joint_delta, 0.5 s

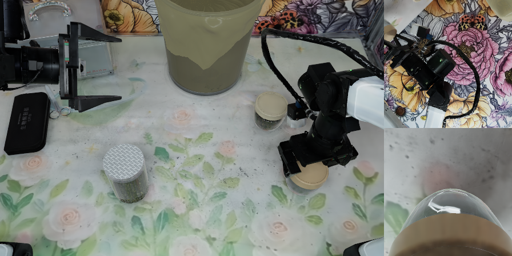R joints 12 85 55 -61 -1 -3, 229 -255 78, -2 -1 -100, 26 -96 0, 93. L joints -3 76 62 -29 65 -93, 302 130 290, 25 -93 -28, 71 -3 71, 94. Camera -120 -3 704, 58 -1 -81, 0 -100 1

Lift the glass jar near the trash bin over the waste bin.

R501498529466500500501 L500500500500500500501
